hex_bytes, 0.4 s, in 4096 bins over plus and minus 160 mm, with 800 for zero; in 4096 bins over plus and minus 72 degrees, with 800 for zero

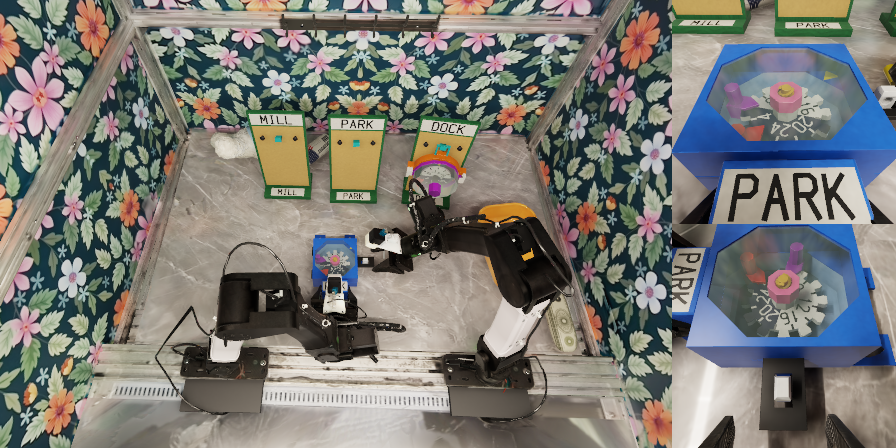R 103 943 450, -75 66 -1, 0 2 100, 55. L -6 955 370, 1 36 93, 100 1 -2, 66. Camera 990, 0 86 51, 100 0 0

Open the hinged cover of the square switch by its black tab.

7FA7FB8777FE7FC7FC660800800800800800800B9A
